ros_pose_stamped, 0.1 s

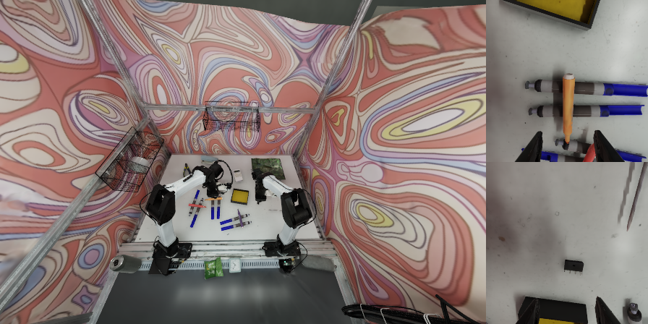R 289 -196 67, 4 0 -100, -100 4 -4, 51. L 301 94 100, 3 -10 -99, -99 -10 -2, 46. Camera -135 -55 921, 66 -3 -75, -2 -100 3
right_pose: {position: {x: 0.2895, y: -0.1956, z: 0.0669}, orientation: {x: -0.692, y: 0.722, z: -0.016, w: 0.014}}
right_gripper: {position: 0.0512}
left_pose: {position: {x: 0.3015, y: 0.0944, z: 0.1001}, orientation: {x: 0.742, y: -0.669, z: 0.042, w: 0.027}}
left_gripper: {position: 0.0458}

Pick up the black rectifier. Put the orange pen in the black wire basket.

right_pose: {position: {x: 0.2790, y: -0.1972, z: 0.0668}, orientation: {x: -0.679, y: 0.734, z: 0.006, w: -0.007}}
right_gripper: {position: 0.0501}
left_pose: {position: {x: 0.2959, y: 0.0973, z: 0.1002}, orientation: {x: 0.737, y: -0.675, z: 0.025, w: 0.029}}
left_gripper: {position: 0.0452}
